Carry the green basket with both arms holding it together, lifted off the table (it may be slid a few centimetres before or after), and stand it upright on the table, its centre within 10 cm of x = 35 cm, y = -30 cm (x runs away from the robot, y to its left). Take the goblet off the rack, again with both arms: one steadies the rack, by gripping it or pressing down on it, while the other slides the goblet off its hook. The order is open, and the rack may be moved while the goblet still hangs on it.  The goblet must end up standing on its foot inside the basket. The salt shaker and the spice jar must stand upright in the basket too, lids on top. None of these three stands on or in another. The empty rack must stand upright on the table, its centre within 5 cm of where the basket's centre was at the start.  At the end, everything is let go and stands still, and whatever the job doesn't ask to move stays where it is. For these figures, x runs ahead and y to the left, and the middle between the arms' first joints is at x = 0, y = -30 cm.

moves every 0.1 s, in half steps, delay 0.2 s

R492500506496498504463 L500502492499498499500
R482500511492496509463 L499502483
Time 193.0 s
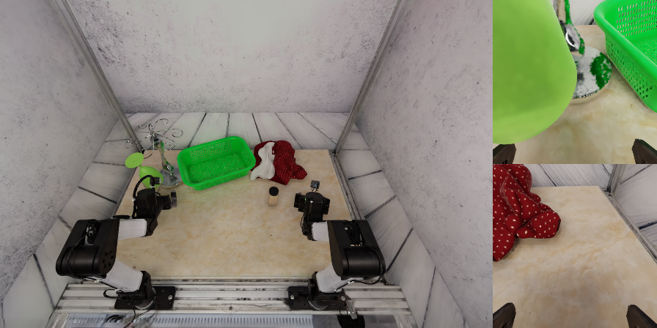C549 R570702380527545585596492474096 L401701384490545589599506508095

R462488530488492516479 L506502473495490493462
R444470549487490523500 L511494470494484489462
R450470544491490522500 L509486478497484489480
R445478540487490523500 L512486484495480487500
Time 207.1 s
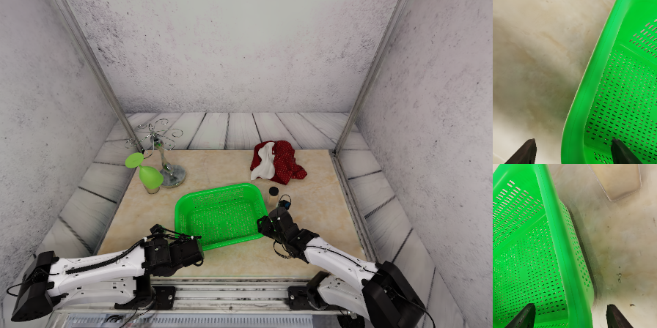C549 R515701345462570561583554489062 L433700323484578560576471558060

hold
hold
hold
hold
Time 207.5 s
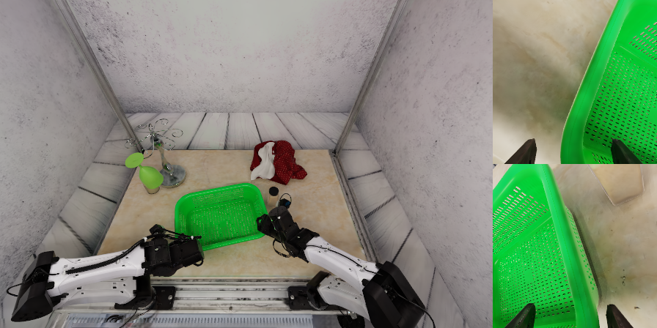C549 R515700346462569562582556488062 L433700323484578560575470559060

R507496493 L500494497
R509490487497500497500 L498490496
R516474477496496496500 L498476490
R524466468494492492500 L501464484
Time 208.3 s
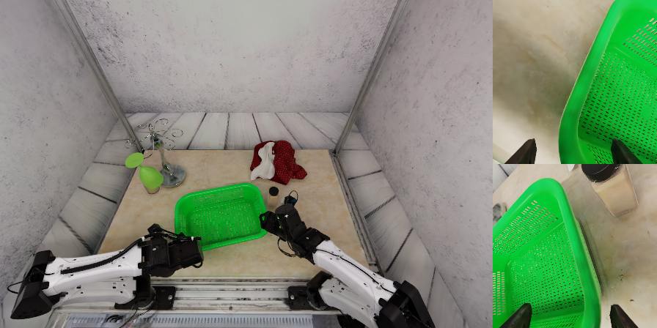C549 R521690346462566565582557490076 L434693321485577561575469558060

R530522503496450480500 L478462515509504514519
R510520504496442480500 L472466534515506516500
R499510507500438482500 L466468553519510520500
R497504516502438480500 L458470570525510523500
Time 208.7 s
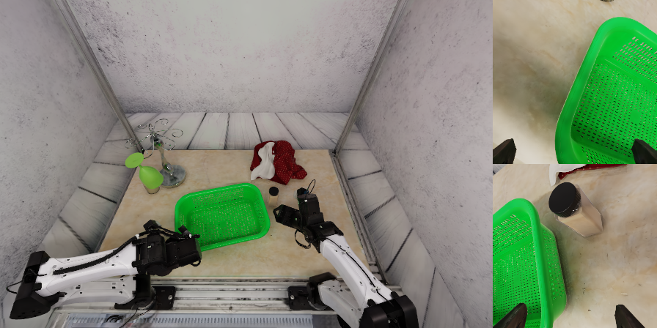C549 R533691350462571559588548500076 L431687324481573565576469557095

R492502515503440479500 L459476579527514527500
R482504500501448484500 L473484562521516524500
R482504500501448484500 L479480568524518524500
R486506501499450483500 L478476575527518524500
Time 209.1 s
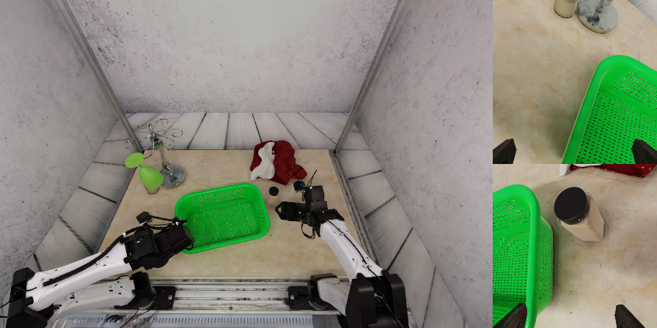C549 R535690356457574552590538522076 L421684333473564572578471555095

R489506501496456486500 L482480565522514520500
R489506501496454486500 L482472570527516521500
R490506499495452485500 L484468577529518521500
R488508495494458489500 L486472566526516516500
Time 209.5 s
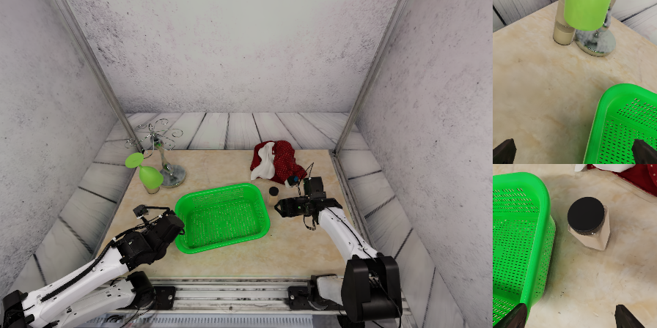C549 R535690360455577545588528539076 L416683342470554578583474550095

R489508498495456487500 L491466573531518517500
R489508498494452486500 L493462582535520515500
R488508495492460490500 L498468568529518513500
R489502501492456488500 L495462574535520515500
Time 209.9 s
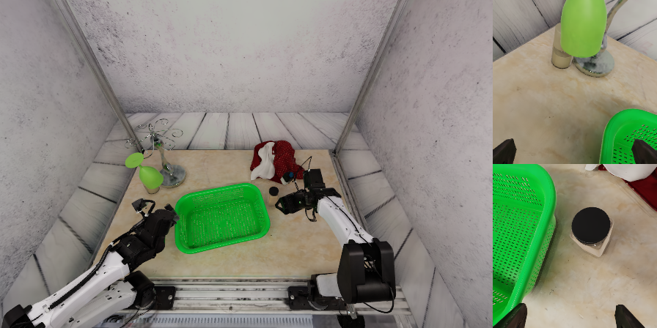C549 R535689363455581539582520554076 L408683350464543583585478548095

R489498501491452486500 L497458581539522516500
R488488516492446482500 L482466589543520520500
R490486518492446482500 L483460590548520522500
R490498496489458485500 L504444571546522515500
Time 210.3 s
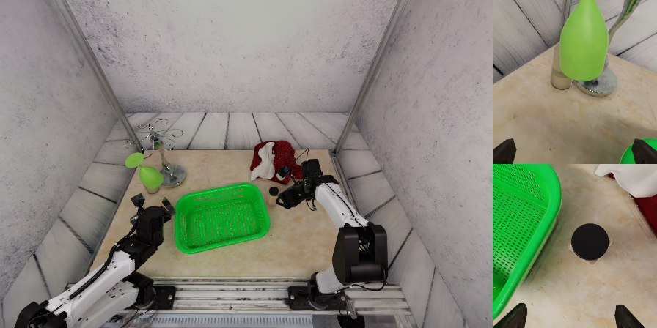C549 R535686370456583532571511569076 L401685359461533586587483546095

R494500492487460485500 L510432563549522515500
R492502490485460484500 L509426559550520513500
R492498500487462485500 L500448551542516513500
R488502495487466488500 L502456540535516512500
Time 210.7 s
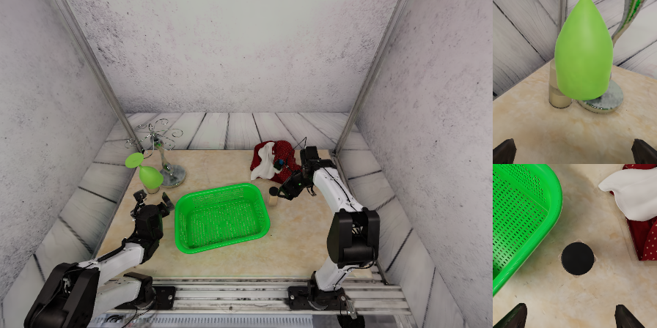C549 R535681376458587527559503581076 L398687369462521590590486541095

R488508484482470490500 L507448531534516510500
R488510481483474492500 L511448526530516508500
R488512481484478494500 L511458524526514507500
R489516479483480495500 L512462519523514507500
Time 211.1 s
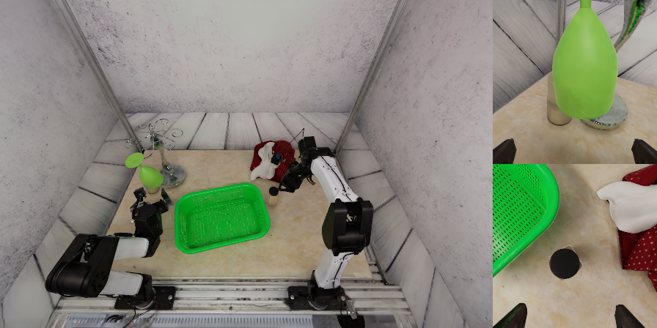C549 R535678381461589524548498588076 L395687373463513592591488539095

R486514482484482497500 L511468518519512506500
R487514485484484497500 L509470517517512505500
R485514484486486498500 L511470515516510506500
R486516479484488499500 L512472514514510505500
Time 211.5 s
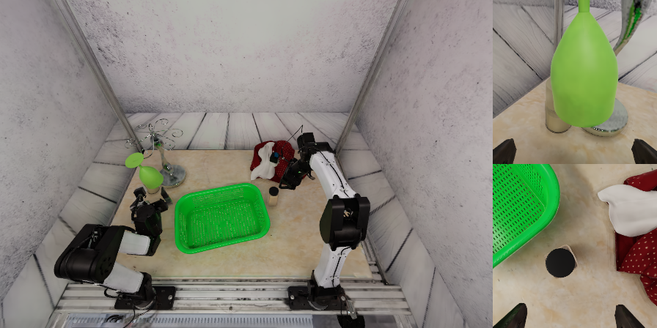C549 R536677383462590522543496590076 L394687374463510592592488538095

R486520477483490501500 L515468513514510505500
R487522475483492501500 L516464512516510503500
R487522475483492501500 L516466512514510502500
R486522477485494502500 L516468512513510504500
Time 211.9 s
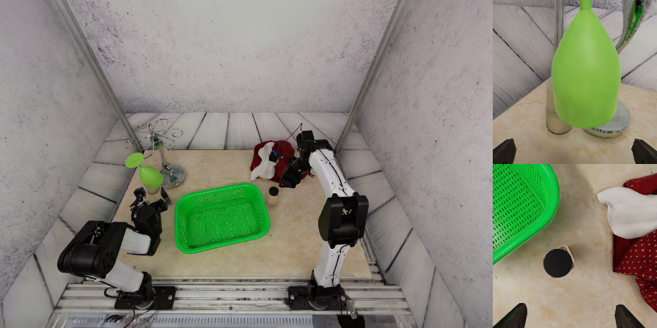C549 R535676383463590521541495591076 L394688375463509592592489538095

R486522477483494504500 L516470512513510504500
R486518479486494504500 L513472509511510502500
R489512482489496503500 L510478507510508501500
R491502489494498503500 L506486503507504501500
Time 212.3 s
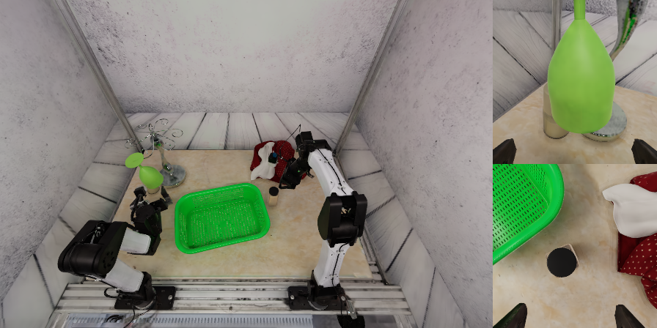C549 R535678381463592516539499592076 L395686376466506594593488535095

R494496495 L501492501
R496496499
R497496500
R499496501
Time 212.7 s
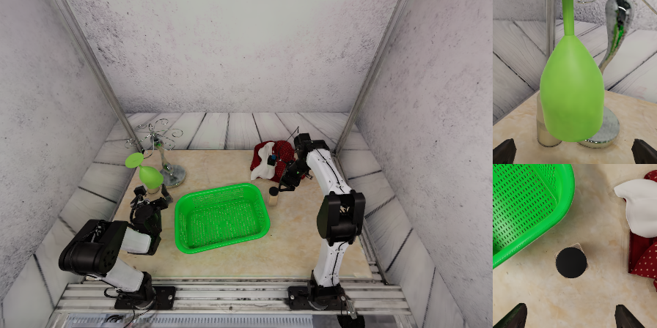C549 R534679380462592513538503592076 L396684376468503595594488532095

R500496503
R500496503
R500496503
hold
hold
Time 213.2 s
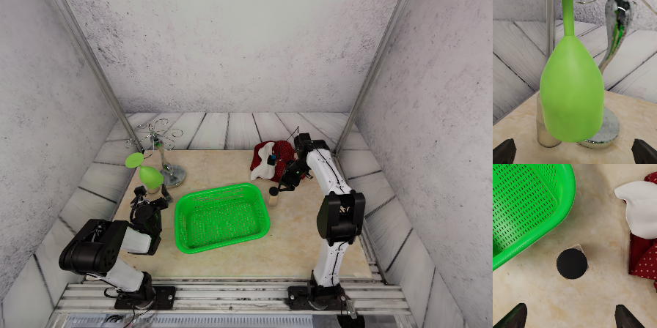C549 R534679380462591513538503592076 L396684376468503595594488532095

R499506504
R497512506503500500500
R492530509
R488550511504500501500
R482572511
R479582514
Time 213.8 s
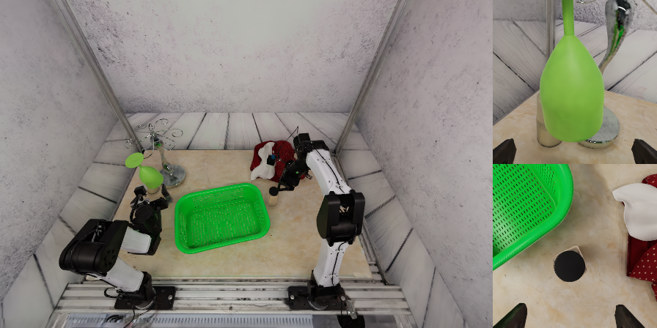C549 R533682380462591514538502593076 L396684376468503595594488532095

R484554518506502503500
R485552519506504500500
R488552519504504501500
R486564512
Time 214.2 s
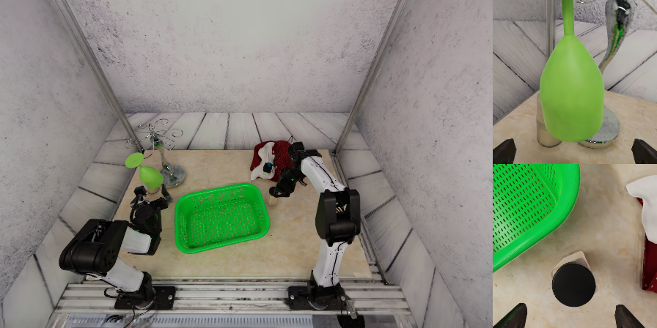C549 R530690381461591514537501593076 L396684376468503595594488532095

R490556508
R493550507
R495542506
R496542504
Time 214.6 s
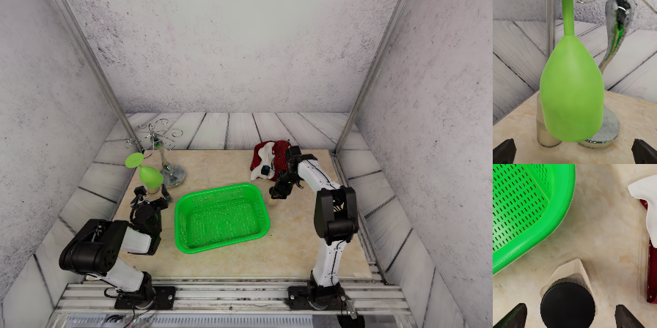C549 R528697382461591515538501593076 L396684376468503595594488532095

R496542502
R497542500
R499536499
R499536499
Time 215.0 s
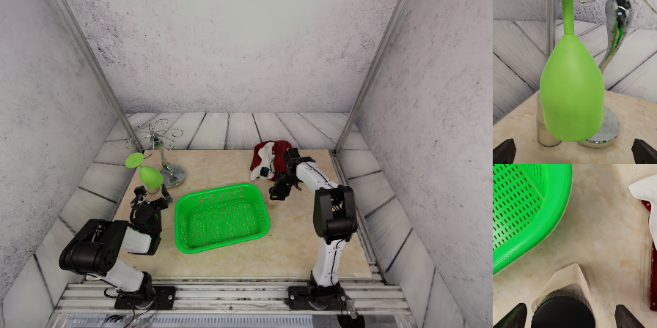C549 R527700383460590516538500593076 L396684376468503595594488532095

R500536497496502499500
R498536496494502497500
R500532494494502497500
R501526493
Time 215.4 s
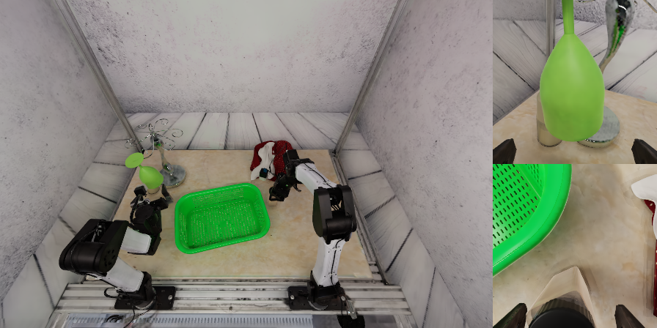C549 R527702383460590516538500593076 L396684376468503595594488532095

R504522493
R505522494
R505522494
R504518496
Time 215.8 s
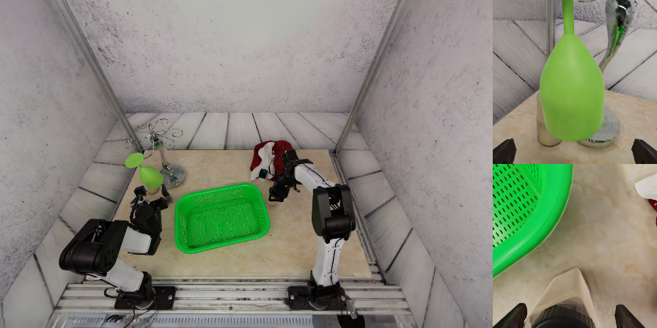C549 R526703383460591515538501593076 L396684376468503595594488532095

R504514498497500497460
R504508501500500497460
R504504501500500497460
R504502501500500497460
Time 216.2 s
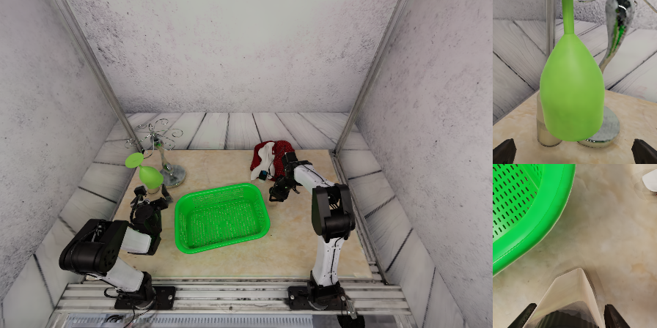C549 R526705382460591514538503592051 L396684376468503595594488532095

R504502501500500497460
R504502501500500497460
R504502501
R504502501
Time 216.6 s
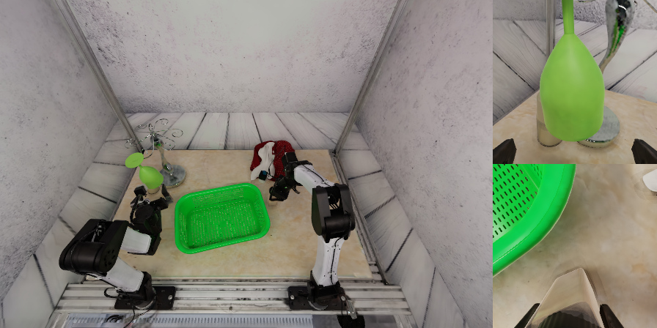C549 R526705382461591514538502592051 L396684376468503595594488532095

R504502501
hold
R501492499
R501484496
R504456493496502499490
R505430491496504499490
R508390494497510503490
R510362495499516504490
R505346488500524506490
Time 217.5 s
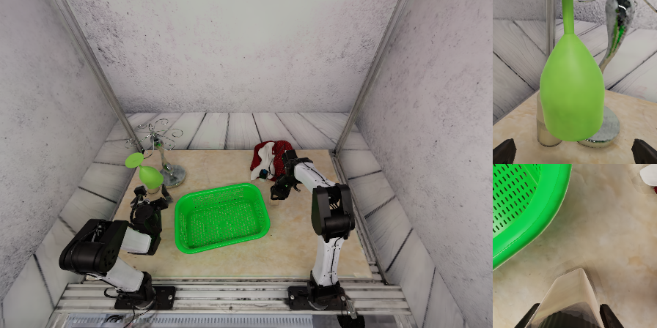C549 R528700382465593513539502592051 L396684376468503595594488532095

R500338482500530506461
R473354470502534507461
R449366462502536507461
R420394454503532508490
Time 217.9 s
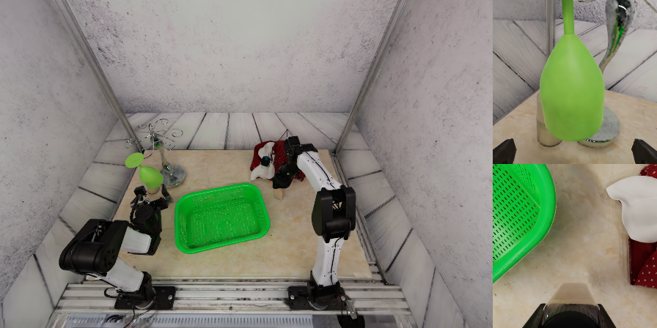C549 R529682385468593518551501586041 L396684376468503595594488532095

R410414456505528510490
R415428463505528510490
R447436479508524510490
R447444484512524511490
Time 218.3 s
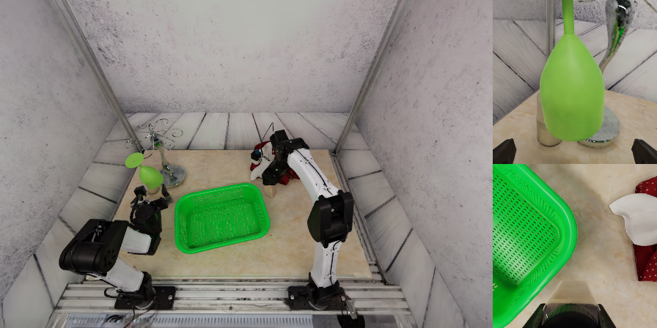C549 R515675379471594519559502580041 L396684376468503595594488532095

R438460485512524511490
R433466485513524512490
R424482483515522513490
R429498487515522513490
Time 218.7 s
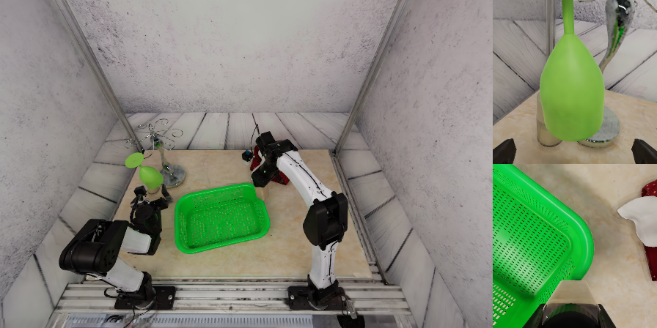C549 R506675376475594521566501575041 L396684376468503595594488532095

R434506492516524515490
R439510499516524515490
R445516501518522516490
R448514507518520516490
